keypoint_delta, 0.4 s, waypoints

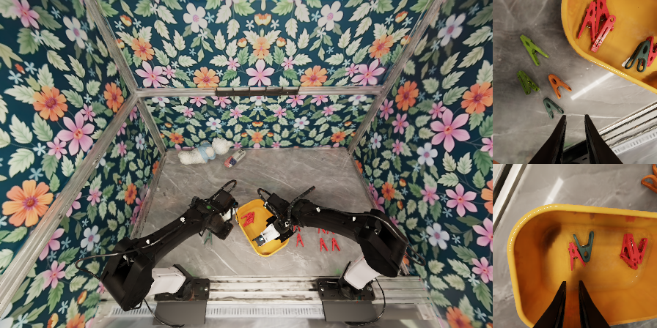R 99 837 299, -26 97 -1, -55 -14 82, 18. L -108 808 305, 10 99 11, 82 -2 -57, 25. Camera 904, -1 77 63, 100 1 0

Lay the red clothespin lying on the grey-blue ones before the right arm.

R495511499502498494506502487 L496495501506500512493499509
